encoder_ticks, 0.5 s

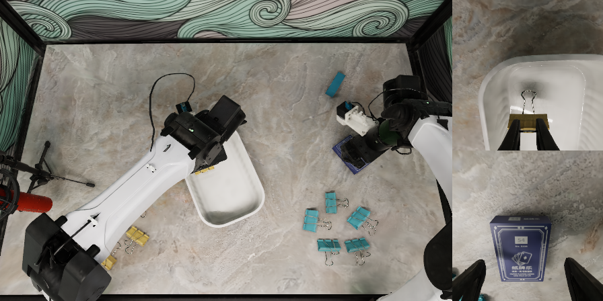R joints -6 116 87 -56 -4 -41, 396 -336 44, 8 6 -99, 58 -82 0, 79. L joints -38 122 104 -66 -12 -59, 365 63 85, 21 10 -97, 36 -93 -2, 19. Camera 166 -4 753, 30 1 -95, 0 -100 -1
1976,3370,3035,1413,1999,1579,79,1611,3438,3233,1294,1911,1378,19

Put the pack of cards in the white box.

1976,3381,3004,1441,2004,1584,80,1610,3430,3356,1171,1913,1378,0
